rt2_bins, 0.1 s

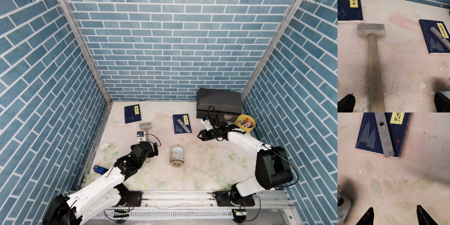R 342 -164 104, 36 40 -84, 37 -89 -27, 53. L 255 179 146, 79 -14 -59, -2 -98 21, 94. Camera -119 65 897, 64 -1 -77, -1 -100 1

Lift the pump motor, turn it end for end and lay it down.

0 126 136 128 129 136 133 114 121 118 128 129 133 120 1
